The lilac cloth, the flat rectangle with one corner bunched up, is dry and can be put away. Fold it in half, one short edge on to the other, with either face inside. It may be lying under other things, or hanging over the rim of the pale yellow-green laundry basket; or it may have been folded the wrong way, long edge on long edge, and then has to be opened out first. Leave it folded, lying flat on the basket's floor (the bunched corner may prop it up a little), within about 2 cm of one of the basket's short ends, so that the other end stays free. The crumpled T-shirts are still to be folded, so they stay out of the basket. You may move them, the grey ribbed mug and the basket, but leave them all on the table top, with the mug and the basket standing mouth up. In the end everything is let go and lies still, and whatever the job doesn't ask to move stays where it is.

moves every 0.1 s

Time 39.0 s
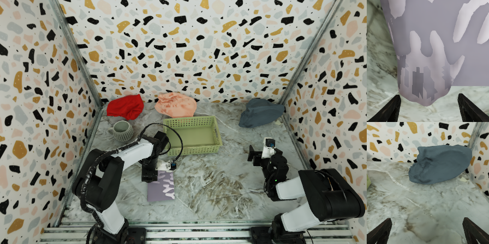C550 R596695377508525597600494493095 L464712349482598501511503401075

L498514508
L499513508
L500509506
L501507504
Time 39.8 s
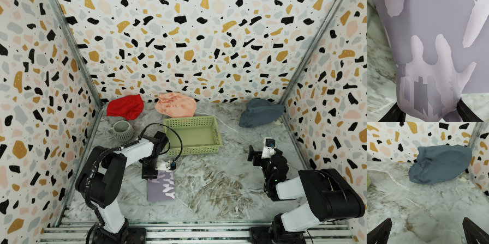C550 R596695377508525597600494493095 L464715350482598501509502400058

L499505502501501500494
L499503501501500500495
L499502501501500501505
hold
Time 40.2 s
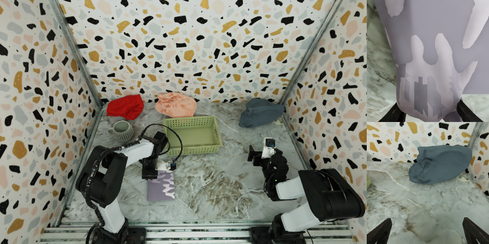C550 R596695377508525597600494493095 L464715351483598501509503400057

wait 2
L499497499
L499493499
L500483500
L500474500
L500471500
L500470500
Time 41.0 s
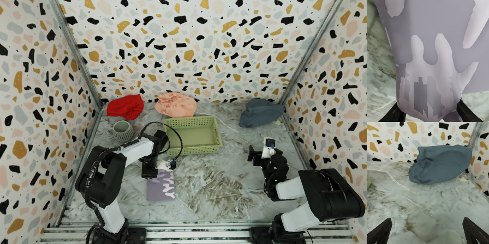C550 R596695377508525597600494493095 L464712351482598500509502400057

L500476500
L500481500
L500485500
L500486501
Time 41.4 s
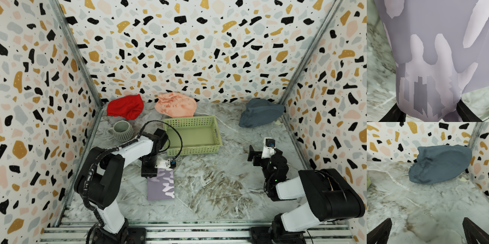C550 R596695377508525597600494493095 L464710351482598500509502400057

L500486501
L500488501
L501492501
L501497500
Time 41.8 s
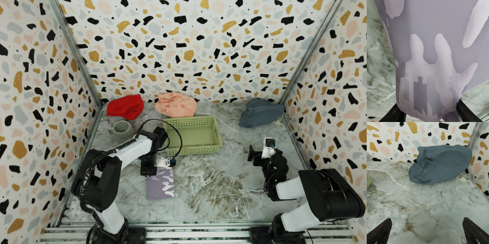C550 R596695377508525597600494493095 L464707351482598502509503400057

hold
hold
hold
L501492501
L501483502
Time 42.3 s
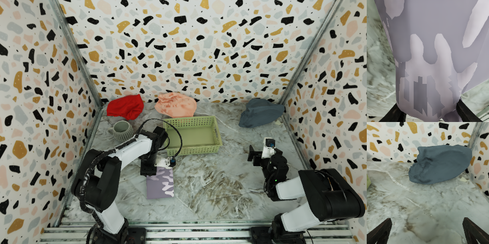C550 R596695377508525597600494493095 L464706351482598501509503400056

L502460505501500499500
L503442506
L504427509503500499500
L504422509502501499500
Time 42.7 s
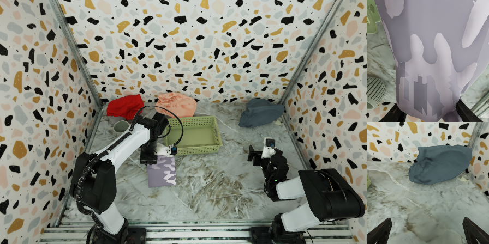C550 R596695377508525597600494493095 L466687357485598508509510401056

L508432517503502499500
L512443526503502499500
L520469544505504500500
L526487558508505499500
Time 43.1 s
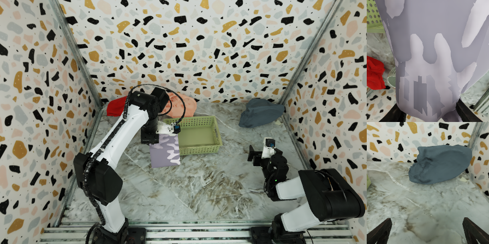C550 R596695377508525597600494493095 L471665369489597520509521403056

L532501569512506498500
L536505577516506497500
L538504582519506496500
L539503583521506495500
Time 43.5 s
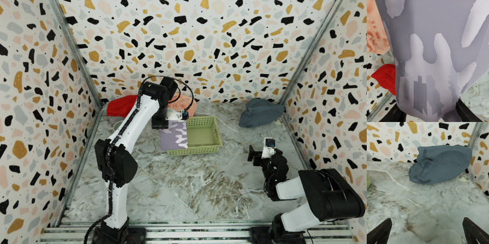C550 R596695377508525597600494493095 L478665387491595530506530405056

L532502568518505496500
L526502553515504497500
L518500534511503498500
L513499523508503498500
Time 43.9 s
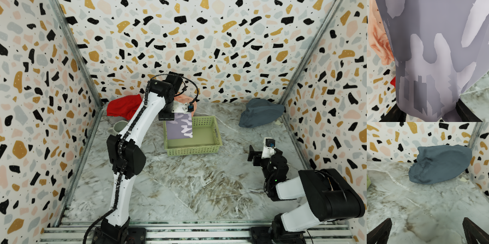C550 R596695377508525597600494493095 L485666402494591541504541409056

L510500517506502498500
L510500516506502498500
L510501515506502498500
L509501515505502498500
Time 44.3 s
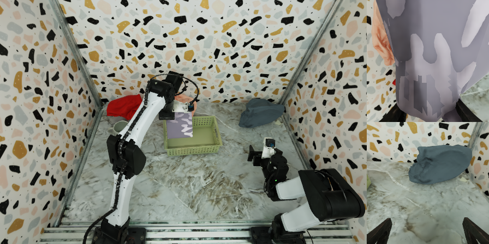C550 R596695377508525597600494493095 L485666403495590543503543410056

L509502513504501498500
L507504510503501499500
L505502507
L502498503
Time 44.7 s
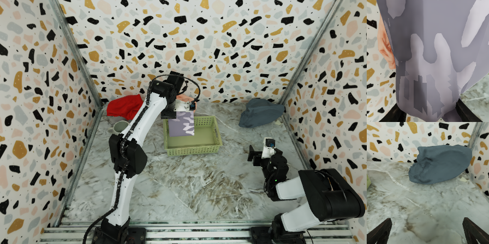C550 R596695377508525597600494493095 L487667407497589546502546411056

hold
L498500498
L498500497
L498499498
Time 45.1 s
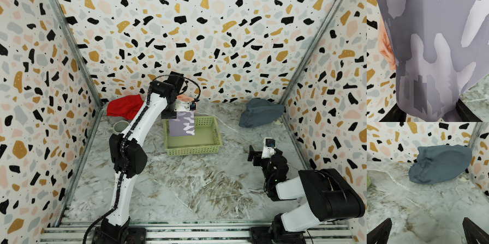C550 R596695377508525597600494493095 L488667407497589546502546411056

L498497498
L499496498
L499496498
L499496498
L499497498
L499497498
L499497498
L499497498
L499497499
L499496499
L499497499
L499504499498498500500
L498510499497497501500
L497529498493494502500
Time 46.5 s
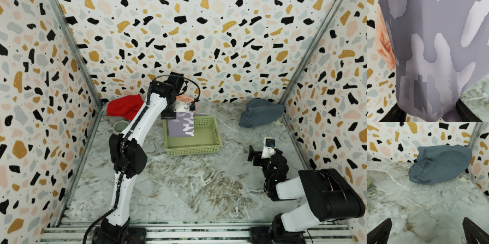C550 R596695377508525597600494493095 L487668406496589545502545411056

L497546498489492504500
L498564498485489506500
L499577499483488508500
L499583502483489510500
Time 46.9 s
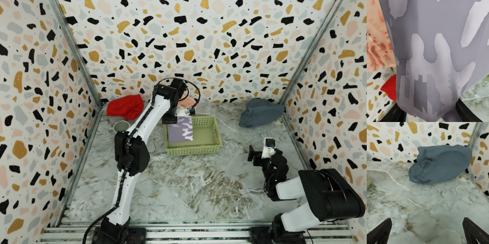C550 R596695377508525597600494493095 L486677405490592537508538408056

L499578503486491510500
L498564509491494508500
L498554513494496507500
L498548514496498505500
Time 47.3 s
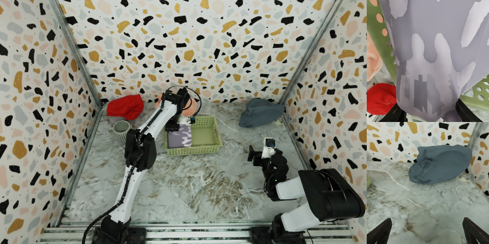C550 R596695377508525597600494493095 L486697408480594526510529405056

L497547512495498504500
L496543506494499504500
L497541503493500503500
L497536499493500503500
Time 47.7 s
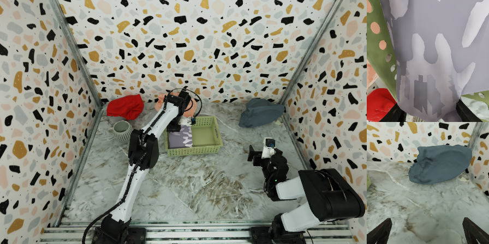C550 R596695377508525597600494493095 L487702411479594527510530405056

L496531497493500503500
L496529496493500503500
L496529496493500503500
L496529496493500503500
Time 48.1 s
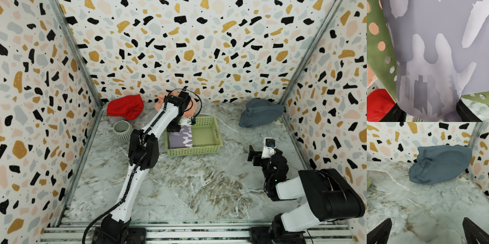C550 R596695377508525597600494493095 L487703411479594527510530405056

L496529496493500503500
L496527495493500503500
L496521494494500502500
L496514495496500502500
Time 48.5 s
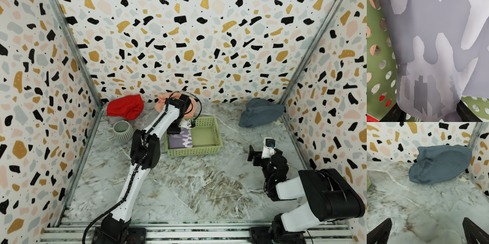C550 R596695377508525597600494493095 L487709411477595523510526404056

L497506496
L498503496
L498501497
L499500498
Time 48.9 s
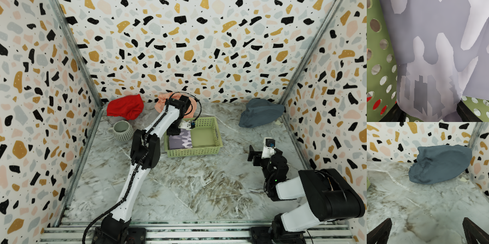C550 R596695377508525597600494493095 L486710410477595522510525404056

hold
hold
L499498500
L499498500
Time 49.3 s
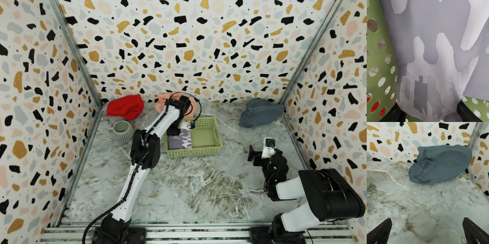C550 R596695377508525597600494493095 L486711410477595522510525404056

L499497500
L500497500
L500496500
L500496500
L500497500
L500497500
L500496500
L500497500
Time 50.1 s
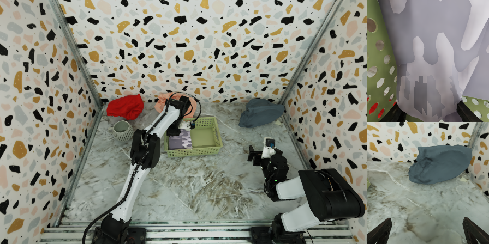C550 R596695377508525597600494493095 L486711410477595522510524404057

L500494499
L500492498
L500492495
L499492493
L499494494
L501496499
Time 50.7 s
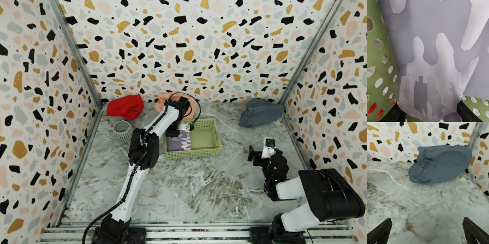C550 R596695377508525597600494493095 L485711407476595520510523403057

L502496503
L502496504
L502496504
L502496504
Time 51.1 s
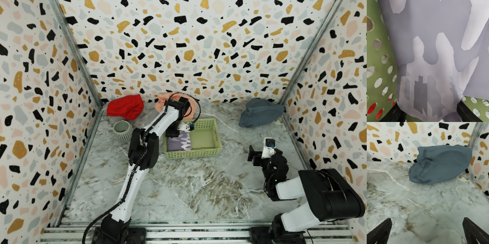C550 R596695377508525597600494493095 L485711407476595520510523403057

L502496504
L502496504
L502496503
L501496503
L501496503
L501496503
L501496503
L501496503
L501496503
L501496503
L501497503
L501497503
L501497502
L501497503
L501497502
L501499502
L501499502
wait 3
L502495500
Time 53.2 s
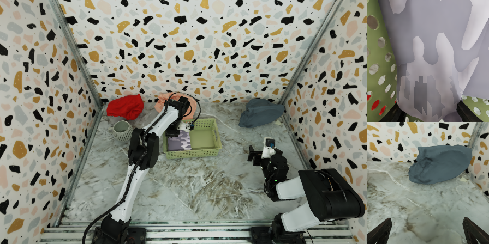C550 R596695377508525597600494493095 L485710408476595521510524403057

L502491499
L503483496500500498500
L504476491
L505472485498501499500
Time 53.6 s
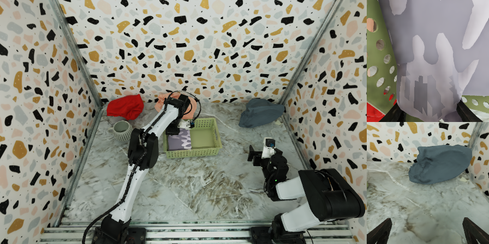C550 R596695377508525597600494493095 L485707409476594523510526404057

L506471480
L505475475496501499500
L504479473494501500500
L501487474492500500500
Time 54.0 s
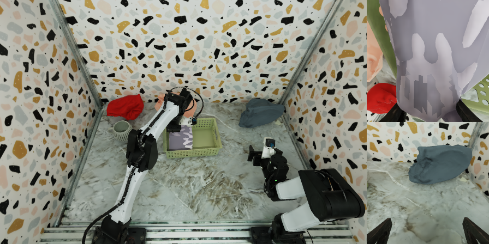C550 R596695377508525597600494493095 L487696405478594526508529405056

L499496475490500501500
L499502480491500500500
L500503484492500500500
L501504486493500499500
